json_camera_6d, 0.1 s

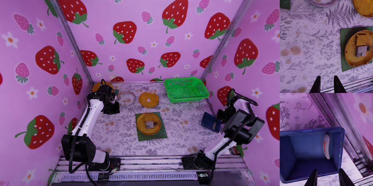R 594 213 845, 1 66 75, 82 42 -38, 33. L -158 132 786, 28 46 84, 96 -19 -22, 21. Camera 874, 0 -64 -77
{"right": {"position": [0.594, 0.213, 0.845], "rotation": [0.566, -0.624, 0.538, 0.824, 0.424, -0.375], "gripper": 0.033}, "left": {"position": [-0.158, 0.132, 0.786], "rotation": [-0.066, -0.869, 0.491, 0.957, -0.195, -0.216], "gripper": 0.021}}

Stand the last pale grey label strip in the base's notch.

{"right": {"position": [0.592, 0.208, 0.839], "rotation": [0.551, -0.642, 0.533, 0.835, 0.421, -0.356], "gripper": 0.034}, "left": {"position": [-0.158, 0.132, 0.786], "rotation": [-0.065, -0.869, 0.490, 0.957, -0.194, -0.217], "gripper": 0.020}}
